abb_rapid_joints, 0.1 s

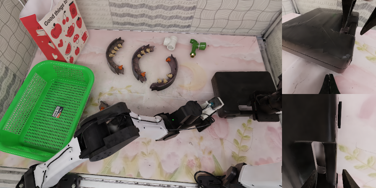R joints -30 87 52 -46 -6 62, 255 -427 62, 17 1 -99, -99 1 -17, 41. L joints -65 146 90 35 0 2, 267 -294 25, 37 -86 -35, -92 -40 0, 0. Camera -3 -23 711, 45 2 -89, 1 -100 -2
T_ROB_R: MoveAbsJ [-29.8,87.3,52.2,-45.6,-5.9,61.5], vmax, fine, tool0;
T_ROB_R: g_MoveTo 41.1;
T_ROB_L: MoveAbsJ [-65.5,146.0,90.4,34.8,0.0,1.5], vmax, fine, tool0;
T_ROB_L: g_MoveTo 0.0;

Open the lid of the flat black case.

T_ROB_R: MoveAbsJ [-29.4,88.1,50.1,-42.8,-6.0,61.0], vmax, fine, tool0;
T_ROB_R: g_MoveTo 40.6;
T_ROB_L: MoveAbsJ [-65.7,147.0,91.3,34.5,-1.2,0.6], vmax, fine, tool0;
